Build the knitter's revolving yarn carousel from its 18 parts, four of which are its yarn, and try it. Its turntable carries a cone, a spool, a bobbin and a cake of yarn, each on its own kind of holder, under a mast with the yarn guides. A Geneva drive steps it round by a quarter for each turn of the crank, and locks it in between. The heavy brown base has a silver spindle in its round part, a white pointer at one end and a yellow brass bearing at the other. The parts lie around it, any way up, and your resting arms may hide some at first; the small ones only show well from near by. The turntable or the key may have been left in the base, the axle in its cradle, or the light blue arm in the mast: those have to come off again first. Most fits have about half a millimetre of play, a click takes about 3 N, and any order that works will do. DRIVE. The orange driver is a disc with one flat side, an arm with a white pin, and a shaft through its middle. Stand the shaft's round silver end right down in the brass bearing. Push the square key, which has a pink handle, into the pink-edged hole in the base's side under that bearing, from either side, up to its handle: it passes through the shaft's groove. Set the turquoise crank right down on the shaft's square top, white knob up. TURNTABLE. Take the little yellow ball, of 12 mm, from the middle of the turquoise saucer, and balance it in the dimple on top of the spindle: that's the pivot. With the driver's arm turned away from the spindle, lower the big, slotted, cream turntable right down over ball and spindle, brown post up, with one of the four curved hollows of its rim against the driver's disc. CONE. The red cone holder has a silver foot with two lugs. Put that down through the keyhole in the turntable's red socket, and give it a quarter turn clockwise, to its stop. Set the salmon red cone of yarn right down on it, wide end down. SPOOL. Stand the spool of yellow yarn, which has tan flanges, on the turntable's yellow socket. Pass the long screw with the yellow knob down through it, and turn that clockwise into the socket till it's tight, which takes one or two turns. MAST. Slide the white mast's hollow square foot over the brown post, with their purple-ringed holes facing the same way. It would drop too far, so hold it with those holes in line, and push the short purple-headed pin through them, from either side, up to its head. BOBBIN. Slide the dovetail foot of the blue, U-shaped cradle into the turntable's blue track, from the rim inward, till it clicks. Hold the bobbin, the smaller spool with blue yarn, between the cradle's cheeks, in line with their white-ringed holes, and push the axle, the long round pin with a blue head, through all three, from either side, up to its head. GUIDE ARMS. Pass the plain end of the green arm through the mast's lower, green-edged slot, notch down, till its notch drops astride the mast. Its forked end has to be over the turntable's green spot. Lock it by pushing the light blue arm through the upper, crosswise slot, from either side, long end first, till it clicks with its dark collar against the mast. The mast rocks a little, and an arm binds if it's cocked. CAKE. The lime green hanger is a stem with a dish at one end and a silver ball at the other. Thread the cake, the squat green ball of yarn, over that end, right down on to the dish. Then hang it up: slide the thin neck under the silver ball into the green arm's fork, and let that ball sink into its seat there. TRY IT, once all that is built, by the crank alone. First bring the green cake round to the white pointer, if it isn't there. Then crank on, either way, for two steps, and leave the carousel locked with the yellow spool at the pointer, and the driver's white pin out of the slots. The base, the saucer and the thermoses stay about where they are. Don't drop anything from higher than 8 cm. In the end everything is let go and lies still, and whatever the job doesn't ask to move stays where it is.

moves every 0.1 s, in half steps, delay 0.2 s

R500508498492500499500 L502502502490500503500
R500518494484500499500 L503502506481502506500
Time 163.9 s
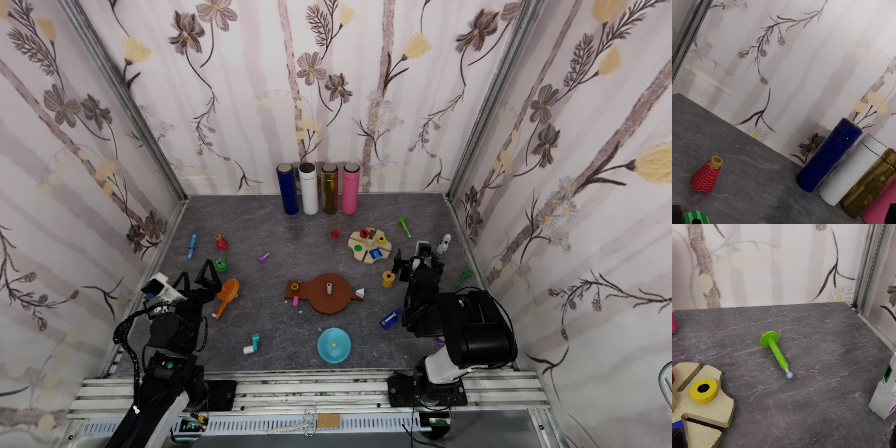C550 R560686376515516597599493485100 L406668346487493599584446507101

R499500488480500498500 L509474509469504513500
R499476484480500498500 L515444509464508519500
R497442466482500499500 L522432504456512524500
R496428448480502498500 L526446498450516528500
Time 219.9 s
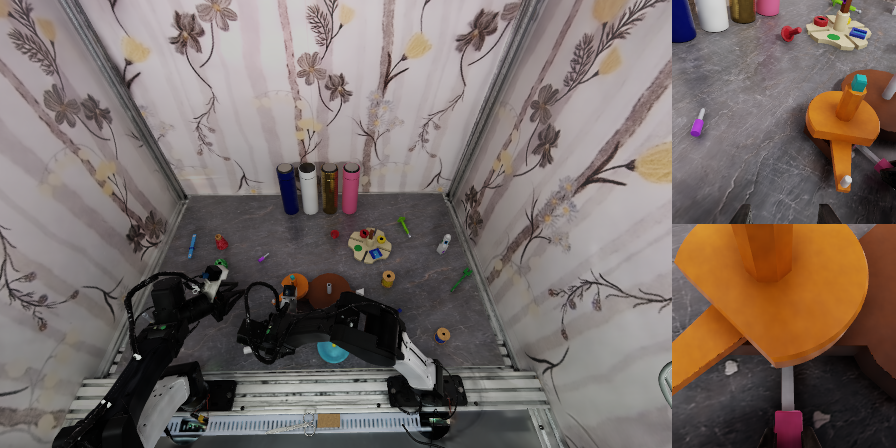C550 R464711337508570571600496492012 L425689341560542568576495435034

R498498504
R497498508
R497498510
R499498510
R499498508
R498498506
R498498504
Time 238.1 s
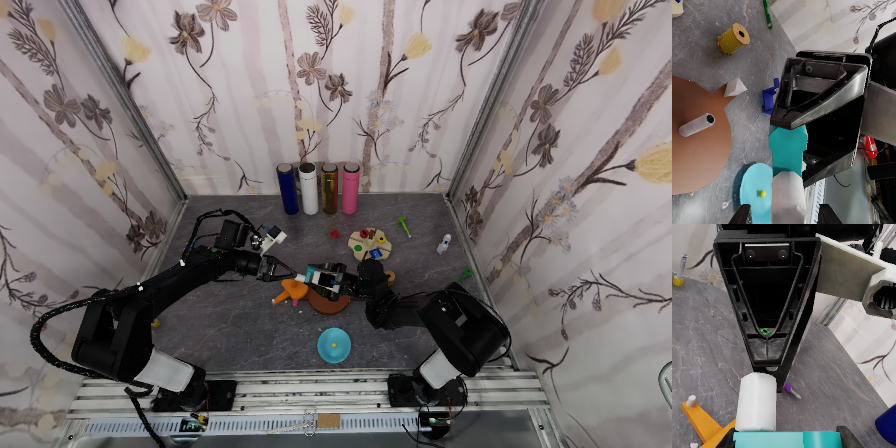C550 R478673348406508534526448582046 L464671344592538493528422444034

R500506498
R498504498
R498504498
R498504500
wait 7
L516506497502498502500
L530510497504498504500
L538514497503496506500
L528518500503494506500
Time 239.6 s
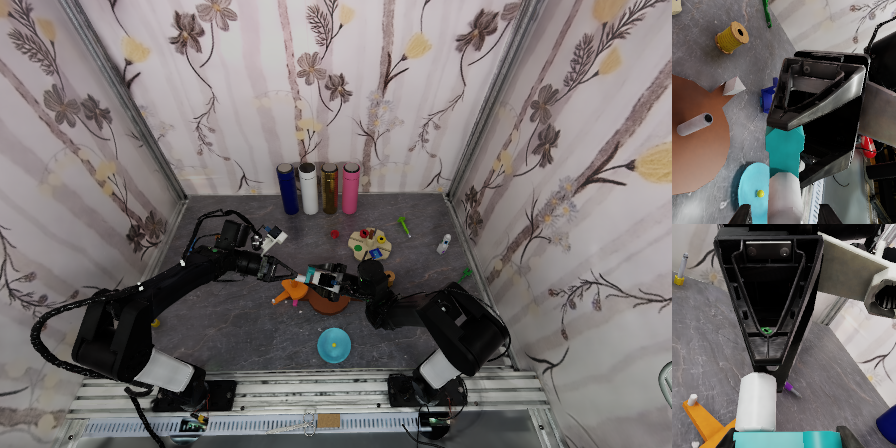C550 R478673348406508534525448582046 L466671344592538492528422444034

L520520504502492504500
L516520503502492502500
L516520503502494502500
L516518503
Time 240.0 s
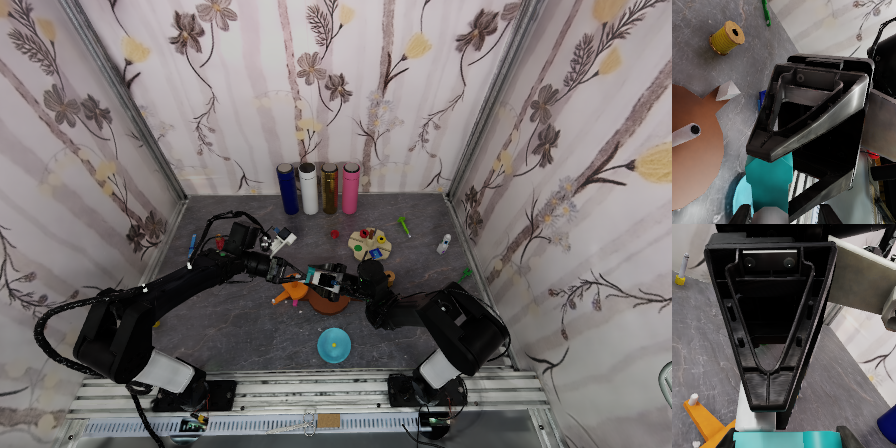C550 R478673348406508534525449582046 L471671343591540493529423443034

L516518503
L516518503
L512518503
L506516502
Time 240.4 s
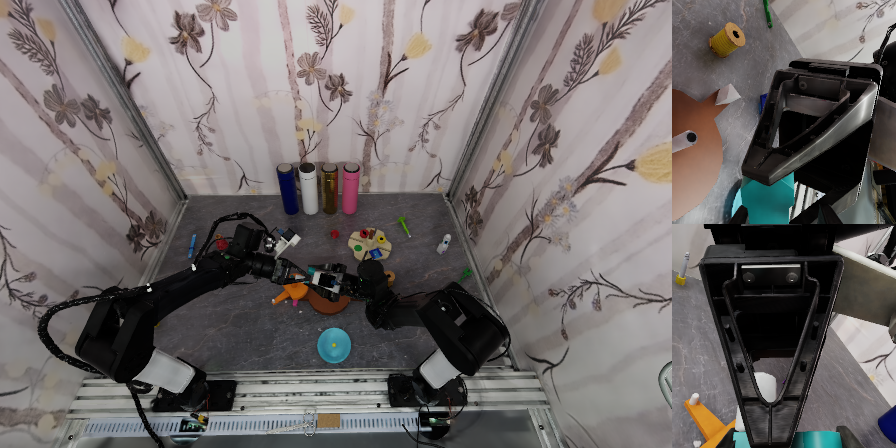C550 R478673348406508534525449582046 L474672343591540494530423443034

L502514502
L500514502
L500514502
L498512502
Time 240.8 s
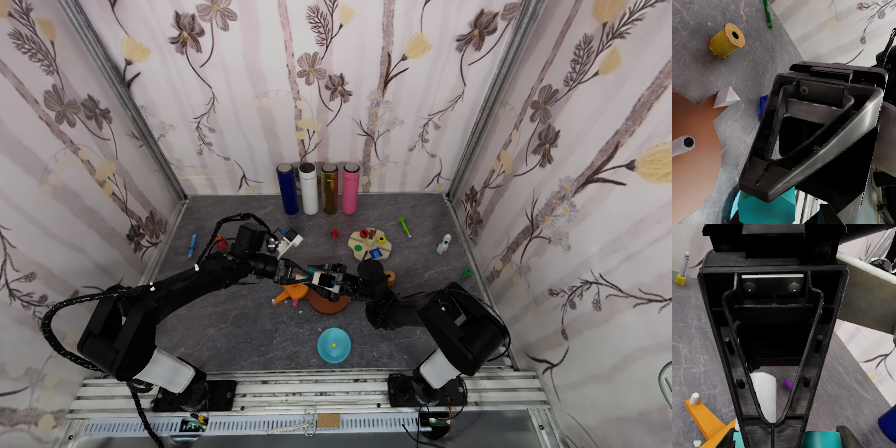C550 R478674348406508534525449582046 L475673343591540494530423443034

L498508502
L498504502
hold
hold
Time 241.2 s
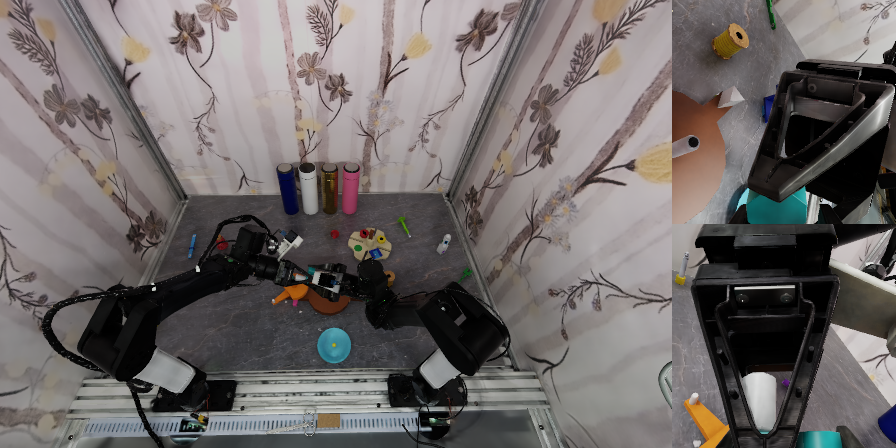C550 R478674348406508534525449582046 L475674343591540495531424443034

hold
L498500498500500500466
L498500498500500500466
L500498496498502500483
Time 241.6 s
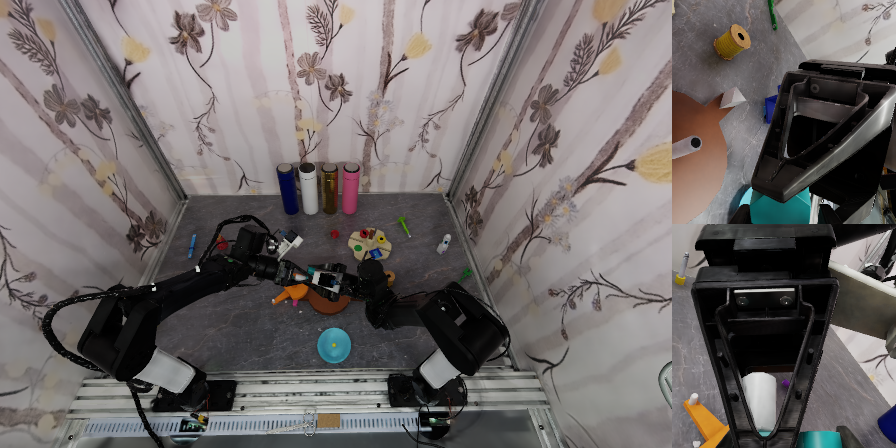C550 R478673348406508534525449582046 L475675343591541496531424443026

L500498498498502500484
L500498496498502500484
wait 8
R500500500500500500514
R500500500500500500512
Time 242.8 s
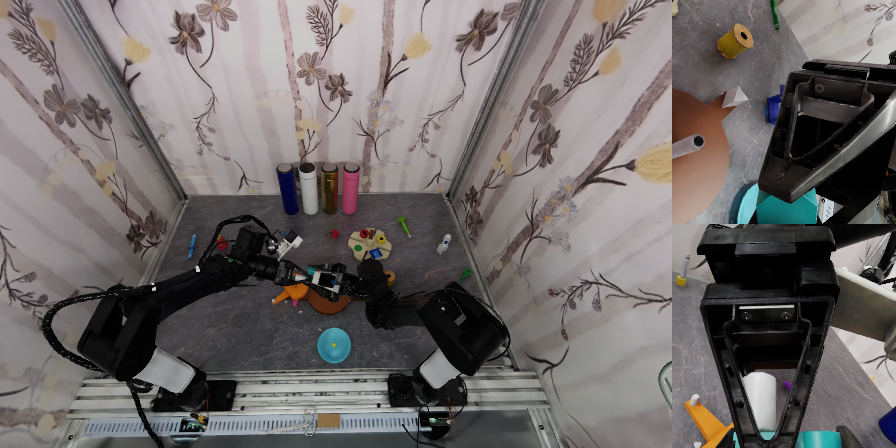C550 R478673348406508533525449582046 L475675343591541496532424443017

R500500500500500500511
L502496504
L501496508506498499490
L501496508506498499490
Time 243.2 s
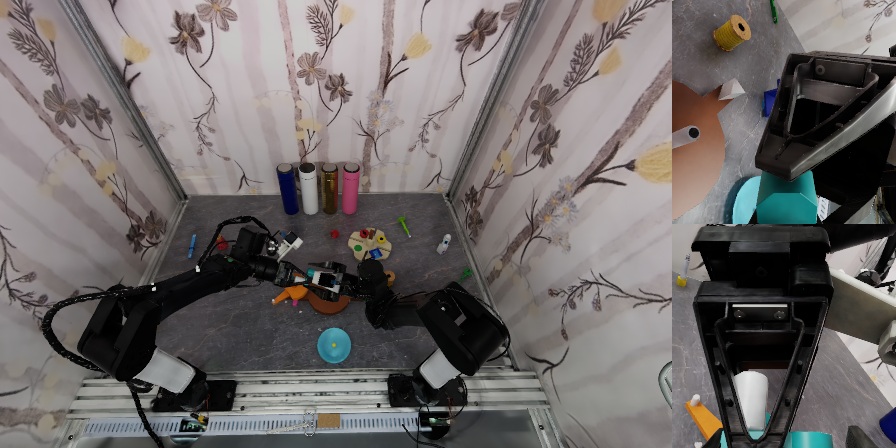C550 R478673348406508533525449583057 L475675342591541493531423445017

L501496508506498499490
L501496508506498499490
R506498497 L501496506
R511498493502498502500 L501498506
R529498486 L486512501499494514490
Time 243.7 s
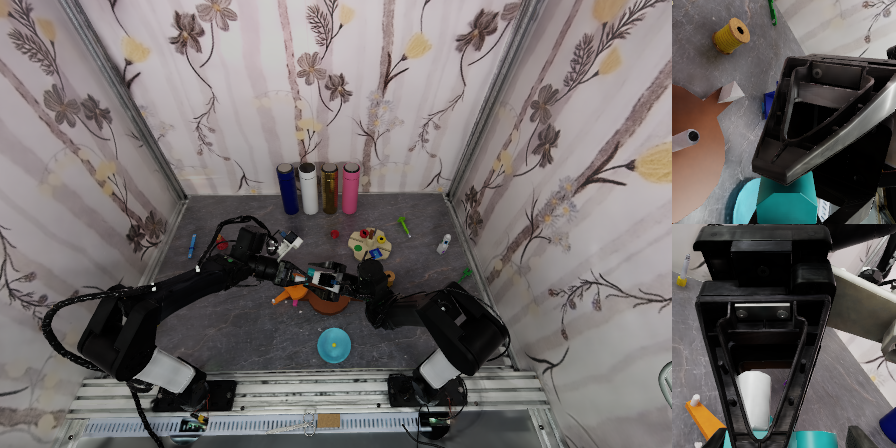C550 R478673348406508533525449583057 L475675343591541494531423444017

R546498482 L470526498496490528490
R552520476502498504500 L449520488497488542490
R546538474501496506500 L434508474500488552490
R528540476500494504500 L419490461503492556490
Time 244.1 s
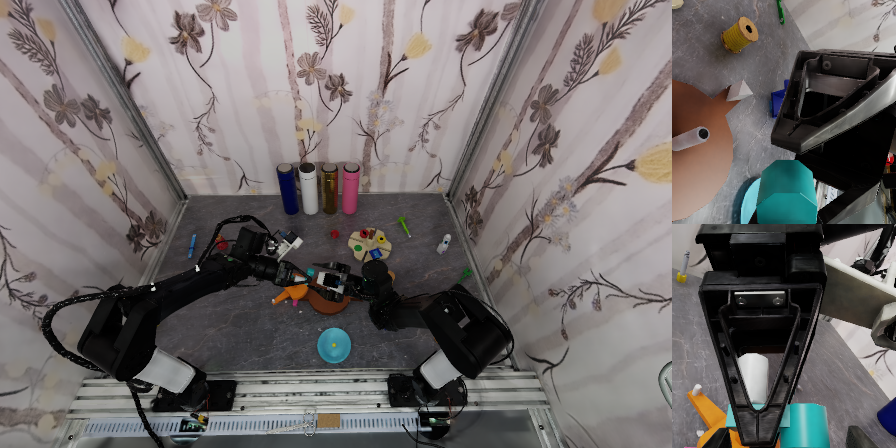C550 R482674348407508535526449582057 L474676343589546496536425444017

R514528481498494502500 L408484450505494559490
R505498486502496504500 L423498455500496548490
R503494488502496504500 L418504449496498550490
R505498488 L412502447496500552490
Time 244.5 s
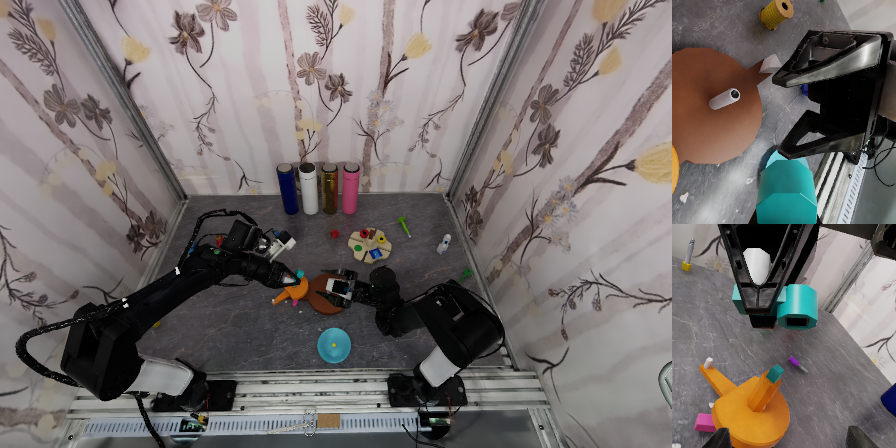C550 R486680346407509534526450583057 L466672339577564501553438442017

R505500488 L426498454497500542490
R505502488 L429490460500504542490
R505502488 L431492466500506546490
R505502490 L443496489499508554490
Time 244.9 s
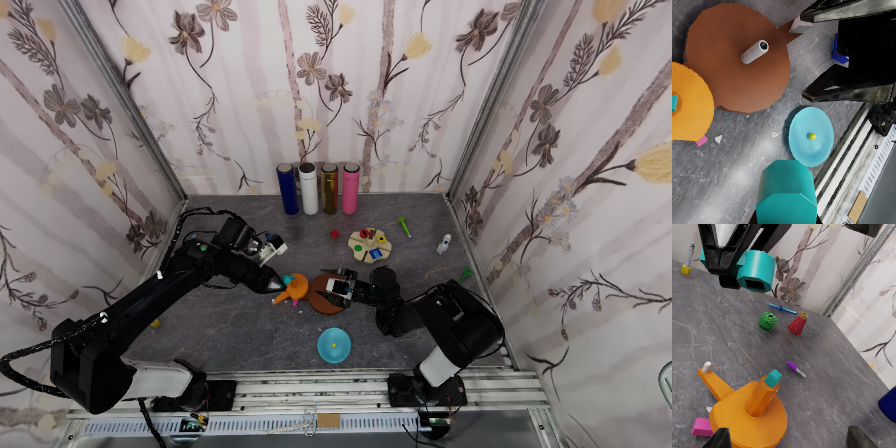C550 R486679346406507534526449582057 L457670334563578502563450441017

R502500494 L455504506499510556490
R502498496 L470524524497512560490
L473538532495514562490
L479538536497516562490
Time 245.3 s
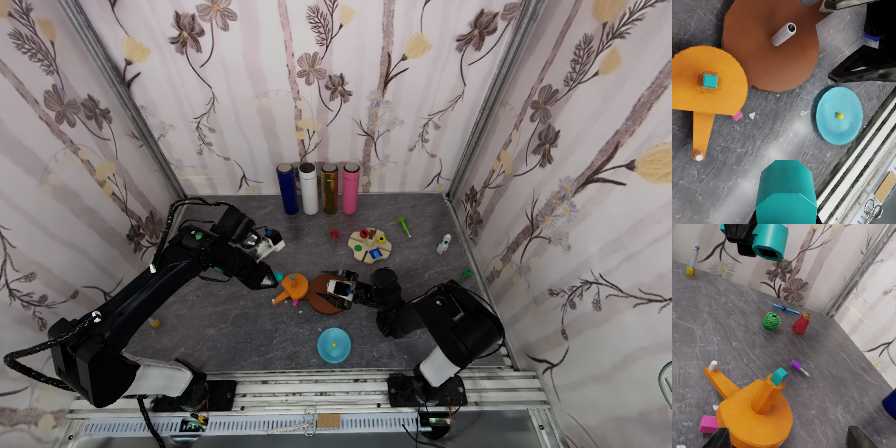C550 R487680345406508533525450583057 L453666336547588504569467436017

L481536539499516560490
L489536537501516556490
L491538531502516550490
L488532521501512540490
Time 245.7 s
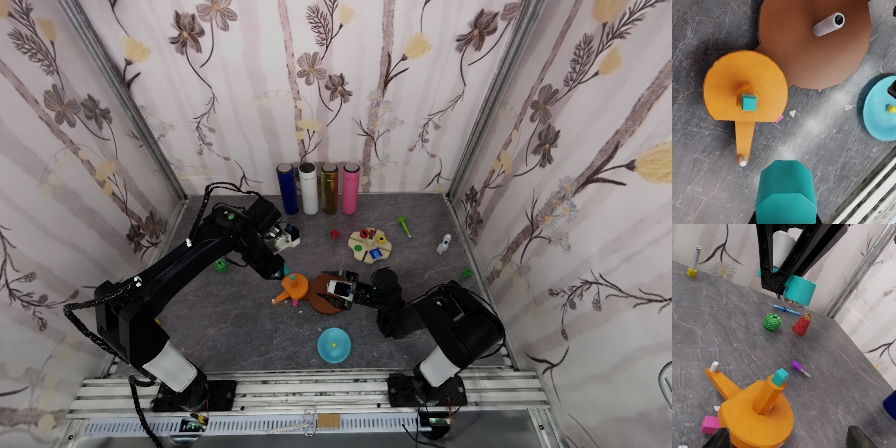C550 R487680344406507533525451583057 L456670345524597502569485429017

L481534510497508532490
L478532502496504526490
L478532498496504522490
L482530495496502520490
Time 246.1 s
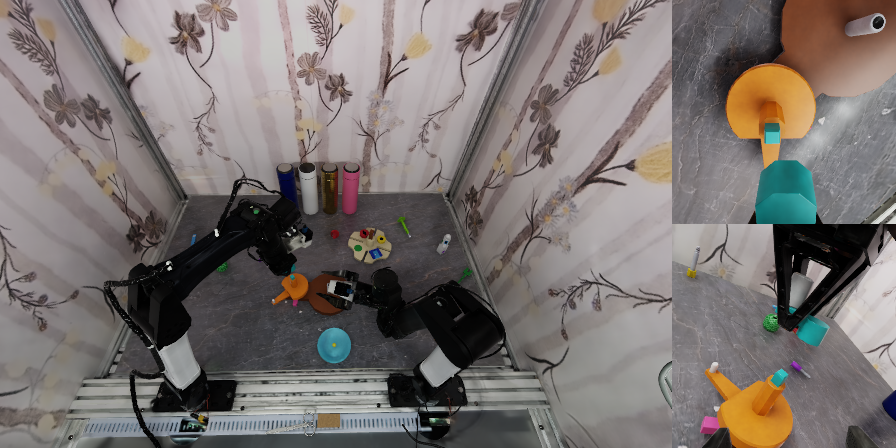C550 R487679344406507533525450583057 L458674350509600504565497424017

L486528495495502518490
L485532493495502518490
L485534493493502517490
L485532493495502516490
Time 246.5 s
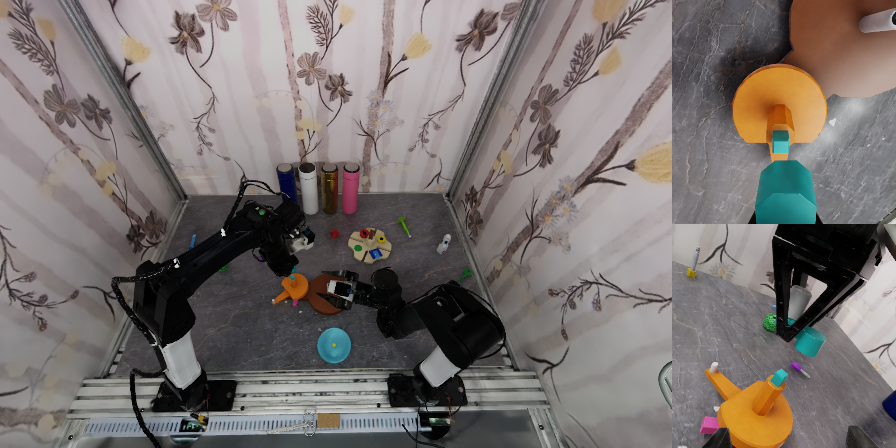C550 R487679344406507533525450583057 L458677351505600504564500423017

L483532491493500515490
L481528488493500513490
L481524486493500513490
L479520486491500513490
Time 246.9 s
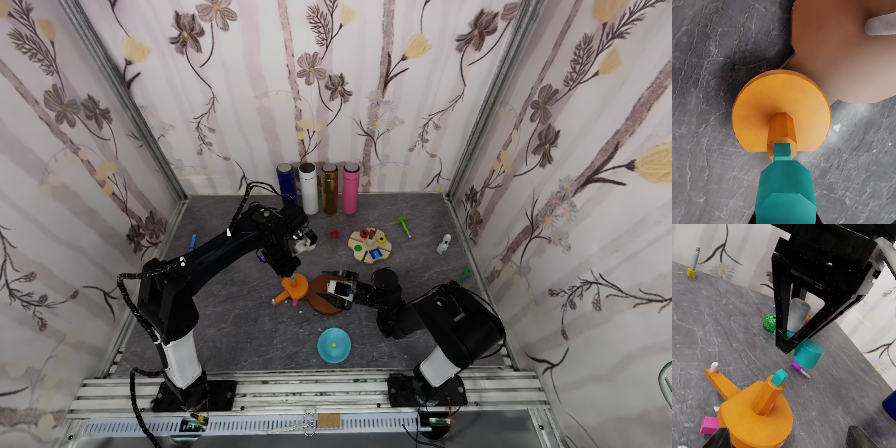C550 R487679344406507533525450583057 L459679352504600505563501422017

L479518486491500513490
L479518486491498513490
L479516486493498513490
L481512486493498511490
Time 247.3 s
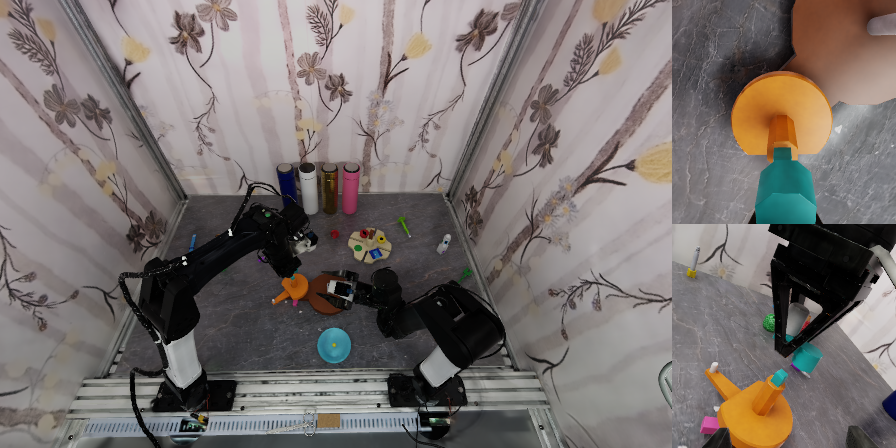C550 R487679344406507533525450583057 L459680352503600504562501422017

L485510487493498509490
L489508489496498506490
L495506492
L498502496
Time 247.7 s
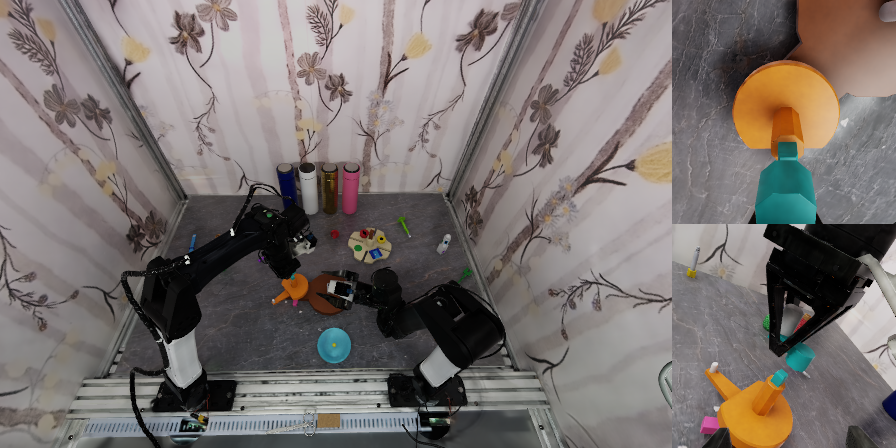C550 R487679344406507533525450583057 L457681351499600503562503422017

L502496500
L502496502
L502496502
L502496502
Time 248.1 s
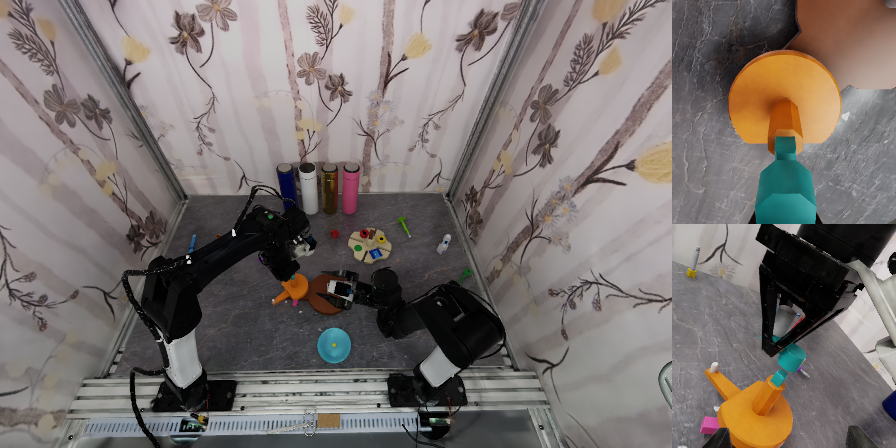C550 R487679344406507533525450583057 L457682350497600501562503422017

L502496502
L502496502
L502496502
L502496502
L500496502
L500496500
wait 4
L500500500
L500502500504500498490
L502508500
L502512500
L504512504
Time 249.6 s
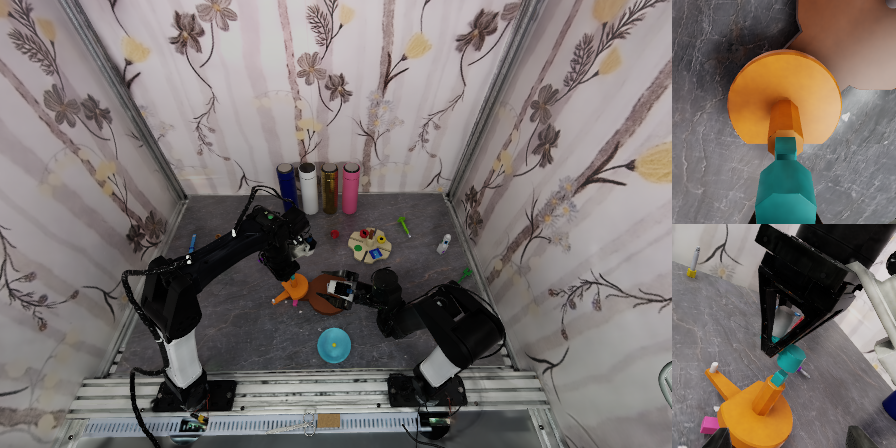C550 R487679344406507533525450583057 L457683350497600501563502422017

L504508504
L506502504
L506496504
L504496502
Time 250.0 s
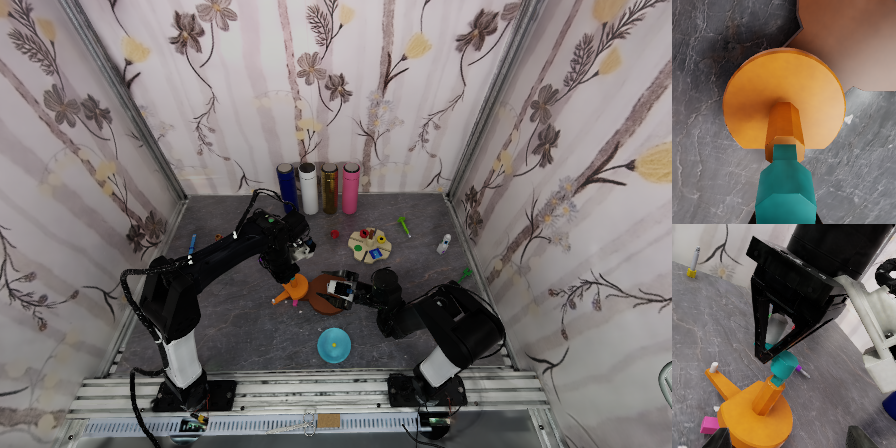C550 R487679344406507533525450583057 L457685350497600501563503422017

L502496500
L502496500
L502496500
hold
hold
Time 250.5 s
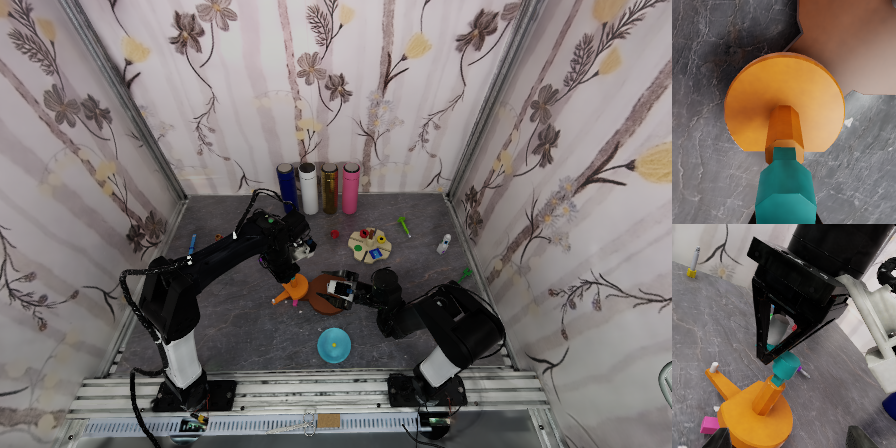C550 R487679344406507533525450583057 L457685350498600502563503422017

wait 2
L500502500
L500504502
L500504502
L500506502
L500506502
L500508502
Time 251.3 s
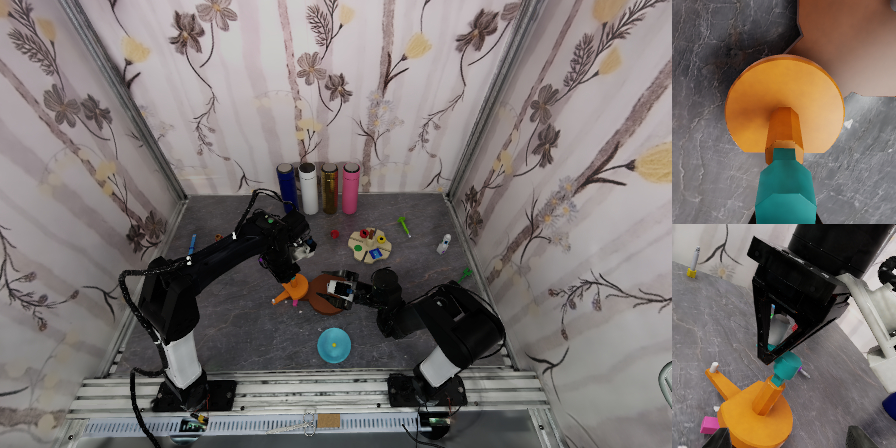C550 R487679344406507533525450583057 L457685350498600503563503422017

L500508502
L500508502
L500508502
L500508502
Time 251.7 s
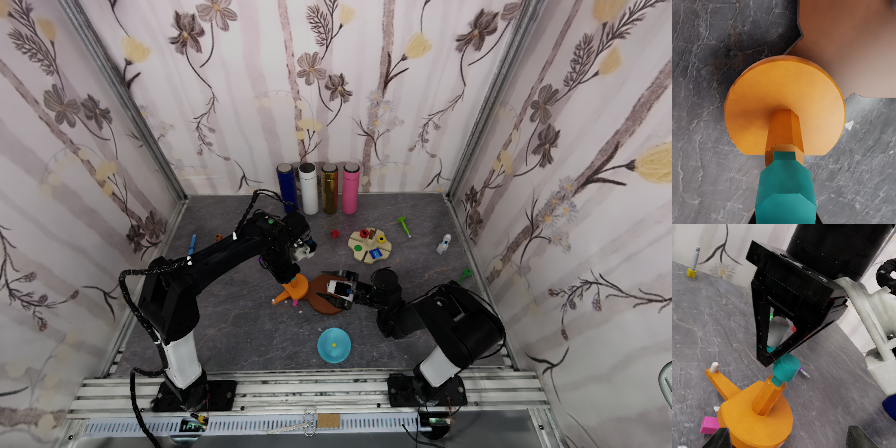C550 R487679344406507533525450583057 L457685350498600503563503422017

L500510502500502498490
L500512502
L502512502
L502510502
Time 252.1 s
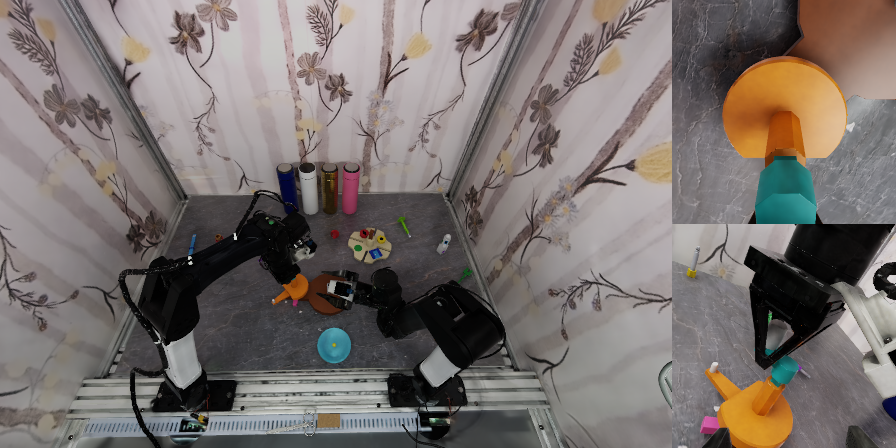C550 R487679344406507533525450583057 L457687350499600503563503422017

L502508502
L500508502
L500506504
L500506504
